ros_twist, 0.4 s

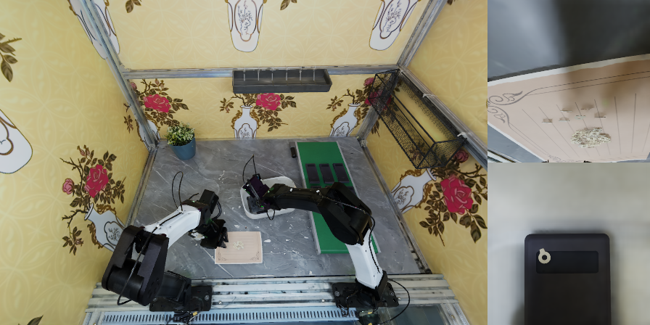R 360 21 20, 48 8 -88, 21 -98 3, 69. L 174 167 48, -12 -41 -91, 96 -28 0, 19. Camera -119 85 871, 64 0 -77, -2 -100 -2

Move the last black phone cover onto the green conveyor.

right_twist: {linear: {x: -0.002, y: 0.001, z: 0.001}, angular: {x: 0.00, y: 0.00, z: 0.00}}
right_gripper: {position: 0.070}
left_twist: {linear: {x: 0.000, y: 0.000, z: 0.000}, angular: {x: 0.00, y: 0.00, z: 0.00}}
left_gripper: {position: 0.020}
